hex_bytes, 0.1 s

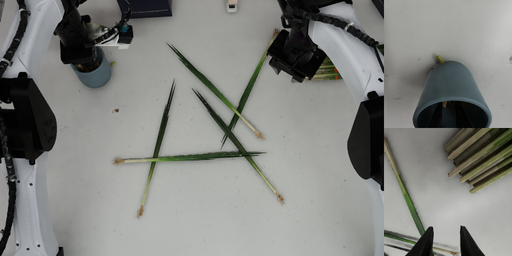R 159 815 428, -6 100 2, 83 6 -56, 29. L -277 811 474, 0 100 -1, 15 0 -99, 17. Camera 876, -5 93 35, 100 6 0

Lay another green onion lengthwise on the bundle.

77B7198207E58015B6B088008027498558177FFCEC
